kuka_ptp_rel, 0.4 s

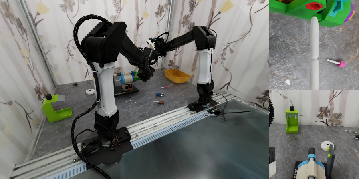R joints 8 105 79 -8 -79 -37, 397 -76 260, 2 99 -11, 100 -1 6, 22. L joints -55 93 61 -10 -8 -64, 273 -58 139, 52 -53 -67, -1 -79 62, 13. Camera -328 326 430, 80 -37 -48, -42 -91 0

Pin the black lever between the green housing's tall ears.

R: PTP_REL {A1 0.03, A2 -0.35, A3 -0.50, A4 0.56, A5 0.29, A6 0.39}
R: GRIP(0.0)
L: PTP_REL {A1 0.00, A2 -0.04, A3 0.09, A4 -0.13, A5 0.00, A6 0.00}
L: GRIP(0.0)
